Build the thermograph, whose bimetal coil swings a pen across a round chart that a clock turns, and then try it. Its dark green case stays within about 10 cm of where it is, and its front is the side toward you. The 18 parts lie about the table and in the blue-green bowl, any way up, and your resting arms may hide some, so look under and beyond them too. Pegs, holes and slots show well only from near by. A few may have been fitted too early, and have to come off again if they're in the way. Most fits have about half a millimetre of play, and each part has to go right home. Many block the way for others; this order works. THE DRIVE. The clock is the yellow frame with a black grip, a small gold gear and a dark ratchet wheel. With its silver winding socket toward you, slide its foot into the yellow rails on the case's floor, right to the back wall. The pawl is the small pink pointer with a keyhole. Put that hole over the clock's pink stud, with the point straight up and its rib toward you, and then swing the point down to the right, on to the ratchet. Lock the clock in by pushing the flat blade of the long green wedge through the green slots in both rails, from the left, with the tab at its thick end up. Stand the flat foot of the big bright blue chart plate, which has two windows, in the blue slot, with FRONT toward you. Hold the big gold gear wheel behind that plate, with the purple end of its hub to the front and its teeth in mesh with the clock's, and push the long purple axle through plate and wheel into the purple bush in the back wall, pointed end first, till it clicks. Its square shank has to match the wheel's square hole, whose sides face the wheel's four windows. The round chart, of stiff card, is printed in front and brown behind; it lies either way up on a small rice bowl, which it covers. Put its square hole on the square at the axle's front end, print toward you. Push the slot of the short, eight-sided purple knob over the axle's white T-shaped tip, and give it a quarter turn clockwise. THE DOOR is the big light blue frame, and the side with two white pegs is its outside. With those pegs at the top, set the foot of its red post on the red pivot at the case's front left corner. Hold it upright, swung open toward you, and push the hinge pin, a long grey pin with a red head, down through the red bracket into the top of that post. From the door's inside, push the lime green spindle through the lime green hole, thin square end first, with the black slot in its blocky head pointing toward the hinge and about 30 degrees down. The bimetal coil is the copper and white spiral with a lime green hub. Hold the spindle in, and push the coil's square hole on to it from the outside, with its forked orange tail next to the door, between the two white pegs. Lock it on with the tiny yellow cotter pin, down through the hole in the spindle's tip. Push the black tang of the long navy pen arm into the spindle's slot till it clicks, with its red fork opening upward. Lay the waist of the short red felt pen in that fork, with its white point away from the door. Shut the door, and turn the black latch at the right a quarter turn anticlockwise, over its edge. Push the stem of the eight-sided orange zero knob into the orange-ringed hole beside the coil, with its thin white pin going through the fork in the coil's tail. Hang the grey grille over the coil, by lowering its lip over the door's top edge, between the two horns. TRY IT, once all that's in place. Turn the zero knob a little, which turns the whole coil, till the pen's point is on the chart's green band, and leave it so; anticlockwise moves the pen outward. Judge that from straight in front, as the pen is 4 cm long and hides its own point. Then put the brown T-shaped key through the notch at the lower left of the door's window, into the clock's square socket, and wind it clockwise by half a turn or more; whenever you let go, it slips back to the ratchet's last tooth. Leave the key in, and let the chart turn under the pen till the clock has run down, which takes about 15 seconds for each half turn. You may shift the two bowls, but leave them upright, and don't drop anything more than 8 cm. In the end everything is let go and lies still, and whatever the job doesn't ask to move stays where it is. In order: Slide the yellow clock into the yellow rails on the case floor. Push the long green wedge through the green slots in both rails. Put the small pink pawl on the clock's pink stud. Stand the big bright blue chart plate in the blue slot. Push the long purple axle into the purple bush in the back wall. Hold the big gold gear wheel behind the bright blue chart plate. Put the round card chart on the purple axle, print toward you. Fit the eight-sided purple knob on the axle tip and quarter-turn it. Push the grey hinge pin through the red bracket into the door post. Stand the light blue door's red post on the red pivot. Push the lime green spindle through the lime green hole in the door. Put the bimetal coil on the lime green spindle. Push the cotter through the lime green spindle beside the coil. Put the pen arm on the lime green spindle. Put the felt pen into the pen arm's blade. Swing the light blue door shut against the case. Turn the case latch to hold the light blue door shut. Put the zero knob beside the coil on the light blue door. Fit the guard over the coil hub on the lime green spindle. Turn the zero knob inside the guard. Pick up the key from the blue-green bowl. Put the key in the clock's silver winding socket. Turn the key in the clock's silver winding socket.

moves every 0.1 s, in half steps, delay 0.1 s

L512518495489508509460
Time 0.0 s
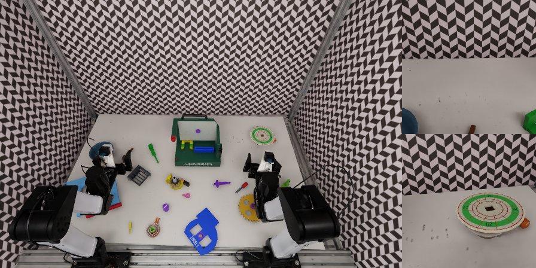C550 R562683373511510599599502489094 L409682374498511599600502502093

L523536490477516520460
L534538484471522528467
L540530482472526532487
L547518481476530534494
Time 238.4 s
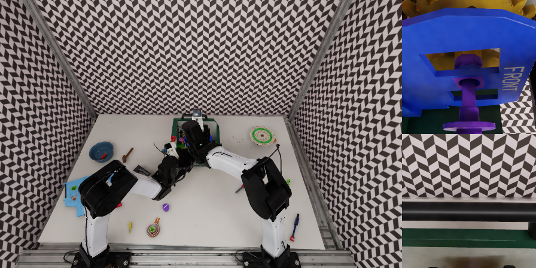C550 R494668402498536593600499502042 L495682381554507584514401500009

R501494502 L492522499495496507491
R501496502 L492520499494496505491
R501496502 L492520499494496505491
R501496502 L492518499495496504491
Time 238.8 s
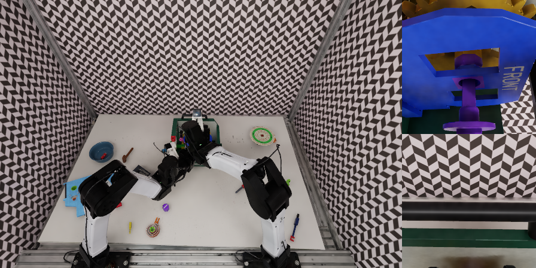C550 R494668402498536593600499502042 L494682381554508584515401499009

R503496503 L492516499495496504491
R503498503 L493516501495496504491
R503498503 L493516501495496504491
L493516501495496504491
L493516501494496502491
L493516501494496502491
L493516501494496502492
L493516501494496502491
L493516501494496502491
L494516500494498502491
L494516500494498502492
L494516500
L494516500
L497510503497498505491
L500504503498500507491
R501500502 L501498504498502510492
L502496506499502508491
L502496506501502510492
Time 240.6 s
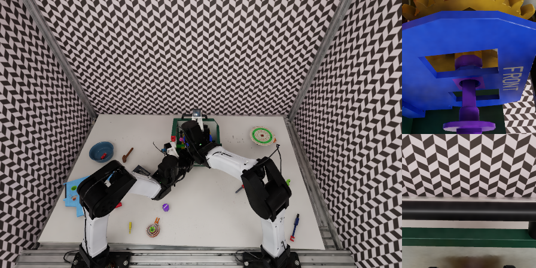C550 R494668402499536593600498502042 L494682381553510584518402500009

L504496507501502510492
L504496507500502503492
L504496507
L504496507501502489492
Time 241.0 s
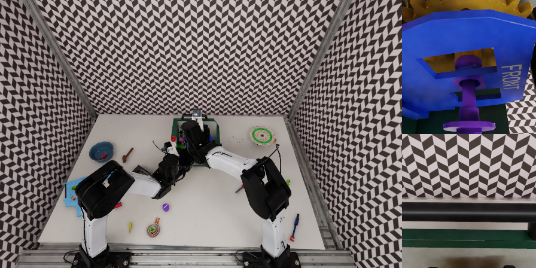C550 R494668402499536593600498502042 L494682381553512584522403499009

L502496509500502482492
L502496509500502476491
L501500507499502472492
L501500507501502473492
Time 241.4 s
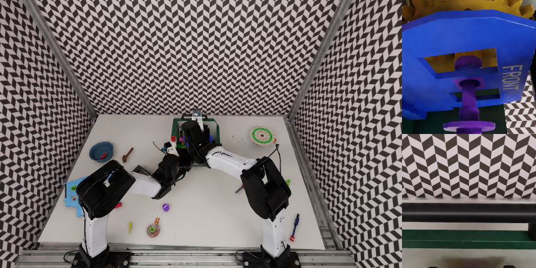C550 R494668403499535594600498502042 L494682382553510584518402500009

L501500507500504476492
L501500507500504484492
L500500506501504492492
L502500506501504502492
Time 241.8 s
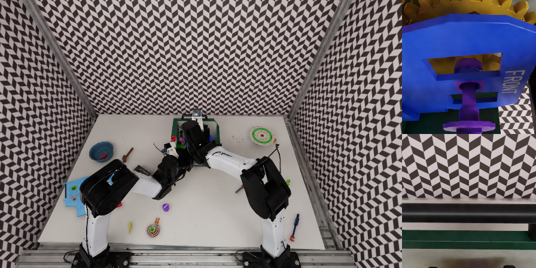C550 R494668403499535594600498502042 L494682382554506584511401500009

L502500506501502510492
L502500506502502509492
L502496506502502506492
L502496506
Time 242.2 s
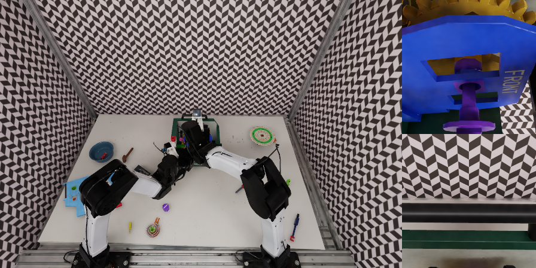C550 R494668403499535594600498502042 L494682382554507584514401500009

L502496506
L502496506
L502496506
L502496506
L502496506
L498494507501500507491
L495494510500498513491
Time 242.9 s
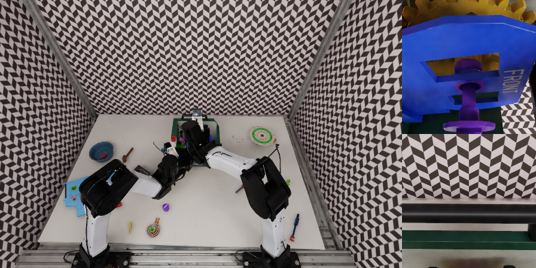C550 R494668403499535594600498502042 L494682383554507584515401499009

L495494510500498516491
L496496511500498513491
L496496511501498504491
L496494511
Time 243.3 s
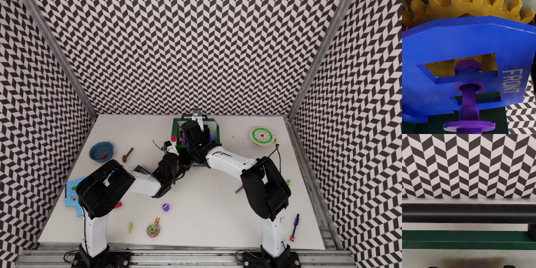C550 R494668403499535594600498502042 L494682383553511584522402500009

L495496512502498490491
L496494514501498483491
L496494514500498476491
L497498515501498470491
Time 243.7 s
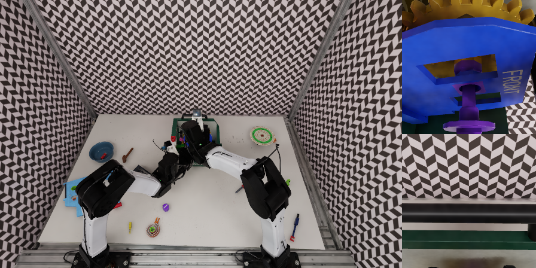C550 R494668403499535594600498502042 L494682383553511584521402500009

L496498514502498472491
L496498514503498476491
L496498514501498486491
L496498514502500493491
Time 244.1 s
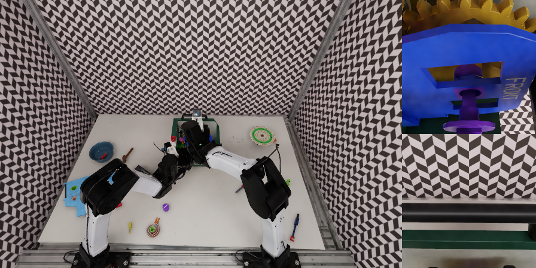C550 R494668403499535594600498502042 L494682384553506584511401500009

L496498514500500503491
L496498514501500510491
L496496514502498509491
L498496513502498506491
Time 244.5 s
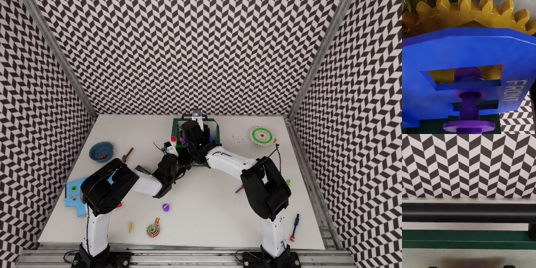C550 R494668403499535594600498502042 L494682384553507584513401500009

L496496511
L496494511
L496494511
L496494511
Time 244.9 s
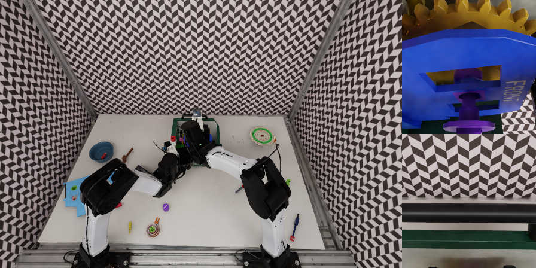C550 R494668403499535594600498502042 L494682384553507584514401500009

L496494511
L496494511
R499500498500500500514 L496494511
R499500498500500500514 L496494511
R499500498500500500513 L496496511
R490496501 L498494510
R487494500502496506500 L498496510
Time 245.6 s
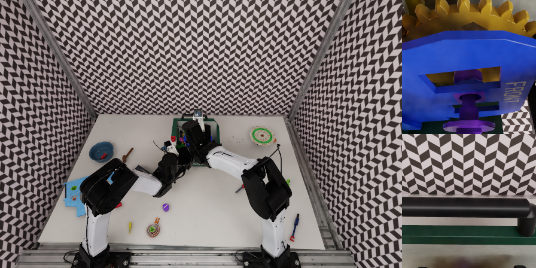C550 R496669402501537593600496500055 L494682385553508584515401500009

R487494500502496506500 L498496510
R489496502502496506500 L498494510
R489496502502496506500 L498496510
R489494502502496506500 L498496510
R489496502 L498496510
R490494501 L498496510
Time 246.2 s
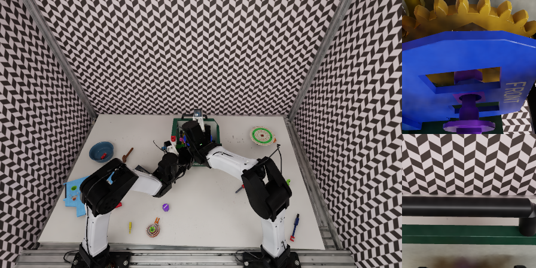C550 R495669402501537593600496501055 L494682385553508584515401500009

R491494502 L497494508
R491494502 L497496508
R494494502 L497496508
R497494503 L497494508
R497494503 L497496508
R497494503 L498496507
R498496501 L498496504
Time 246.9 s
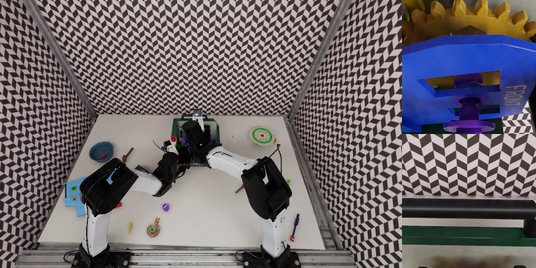C550 R495669402499536593600498502055 L494682385553508585515401500009

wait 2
R501492489
R500488476499500498500
R502480466
R502472456
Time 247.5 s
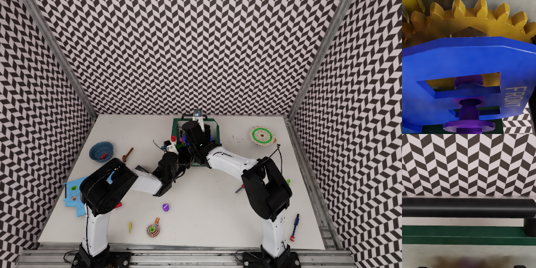C550 R495669402499536593600498502055 L493682385553508585515401500009

R502458438
R505452424500502497500
R511452421
R514456427499504496500
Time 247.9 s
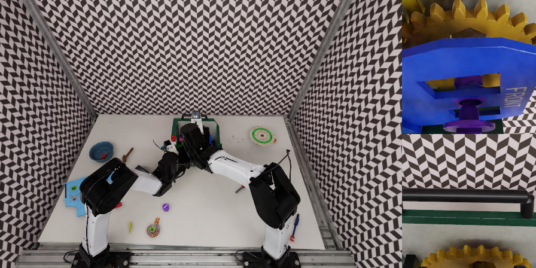C550 R493663393495535593600500505055 L493682385553508585515401500009

R516476452498506494500
R520496472496508493500
R519510486495508491500
R516514488495506491500
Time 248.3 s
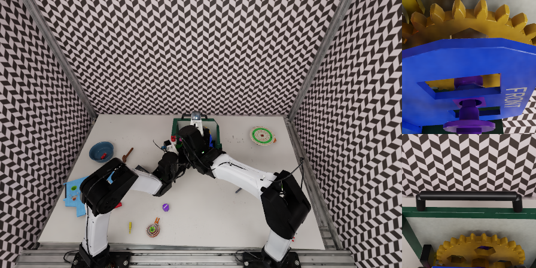C550 R492657387494534594600502506055 L493682386553508585515401500009

R515510490496506490500
R515508490498506491500
R513504491496504493500
R508500493
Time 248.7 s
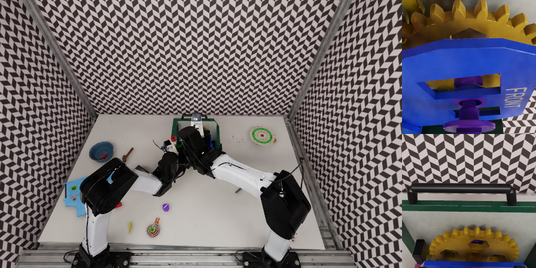C550 R494659387497536593600500504055 L493682386553508585515401500009

R505494496
R502490499
R499492498
R497494500
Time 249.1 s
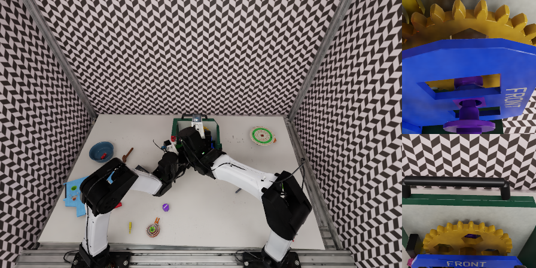C550 R495659386498537593600497503055 L493682386553508585515401500009

R496496501
R497496503
R498496501
R498496501
R498496501
R498496501
R498496501
R498496501
R498496501
R498496501
R498496501
R498496501
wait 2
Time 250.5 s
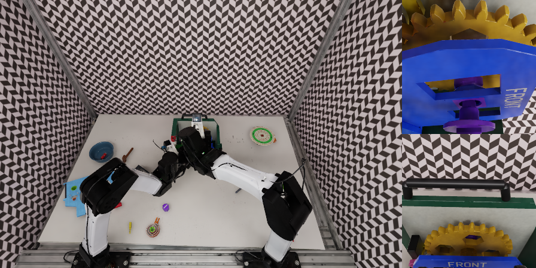C550 R495658386498537593600498503055 L493682386553508585515401500009

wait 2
L498496504501498507491
L495494510500496513491
L495494510500496516491
L494494508500496516491
L492494507499498508492
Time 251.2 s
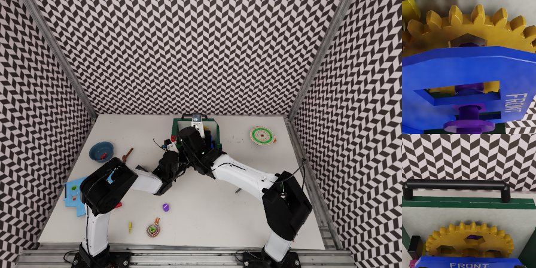C550 R495658386498537593600498503055 L494682387552509585519402499009

L493496504500498503492
L493492504500498494492
L494494505500498487492
L492496507500498482491
L492496507500498476492
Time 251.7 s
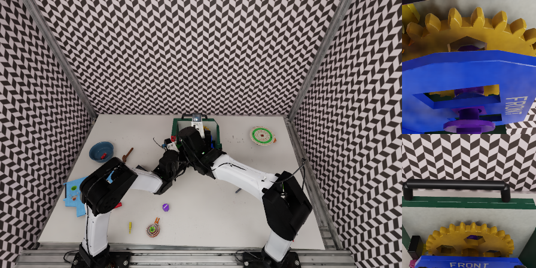C550 R495658386498537593600498503055 L494682387552509585518402499009

L492496507500498479491
L494496508500498482491
L492496509499498490491
L492496509499498496491
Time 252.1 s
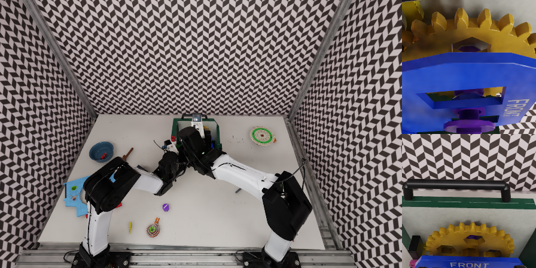C550 R495658386498537593600498503055 L494682387553505585510401499009

L492496512500498506491
L492496512500498513491
L492496512499498511491
L492494512501498510491
L492494509499498508491
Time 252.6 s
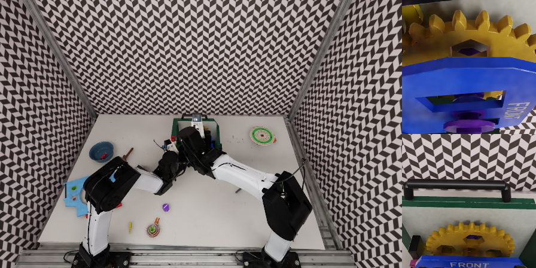C550 R494658386498537593600498503055 L494682388553506585512401499009

L493498501500498506491
L494496500
L494498500
L494496500
L494498500
L497498500
L500500500500500500491
L500500500500500500514
L500500500500500500510
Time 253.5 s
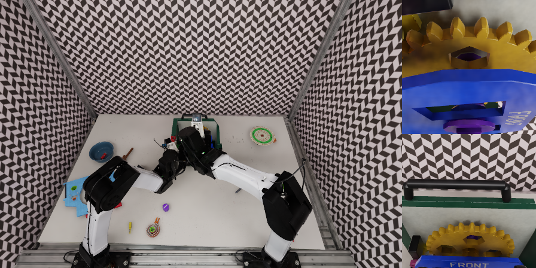C550 R494658386498537593600498503055 L494682389553506585513401499009

L500500500500500500508
L509492495
L510492494
L510492494
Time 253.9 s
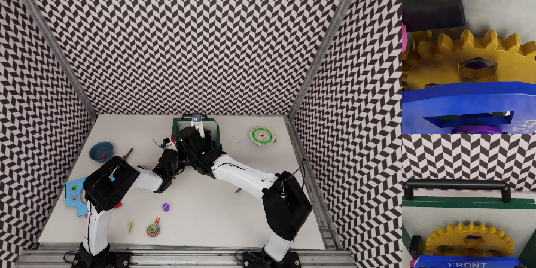C550 R494658386498537593600498503055 L492683390551508586514401501019

L509492495
L509492495
L509492495
L509492495
L509492495
L509492495
L507492496
L506492498
L503494497
L503494497
L503494497
L503494497
L502494499
L502494499
L502494499
L502494499
L502494499
L502494499
L502494499
L500494500
L500494500
L500496500
L500496500
L500496500
L500496500
R511492504510508512500 L496490490504500499500
R524482506519514526500 L493484482506502498500
R545488503525522532500 L485482468506502498500
R561498497524526534500 L479480457
R577506497524532534500 L474480446
